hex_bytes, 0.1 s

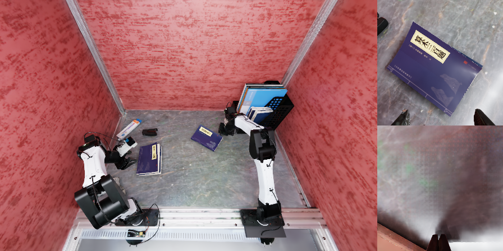R 239 869 632, -21 95 24, 94 26 -21, 0. L -285 717 369, 50 77 40, 64 -1 -77, 59. Camera 883, 1 78 63, 100 -1 0

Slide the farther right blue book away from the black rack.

7D17EF8047F9827834FFF800800800800800800571
